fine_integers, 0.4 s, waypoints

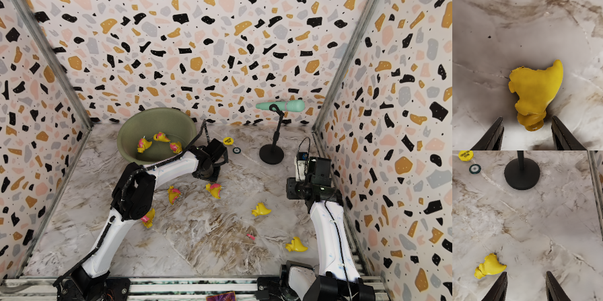R 284 -344 167, 62 0 -78, 0 -100 0, 40. L 427 -34 20, 36 -7 -93, -26 -97 -3, 50. Camera -161 -72 876, 65 -4 -76, -2 -100 3
28444,-34373,16707,-29627,56,-10395,4036,42678,-3412,2044,30397,-4109,5825,4998

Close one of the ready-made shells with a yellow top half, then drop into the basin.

28462,-34478,16633,-29671,84,-10407,4075,42670,-3812,1444,29984,-4095,6137,4954
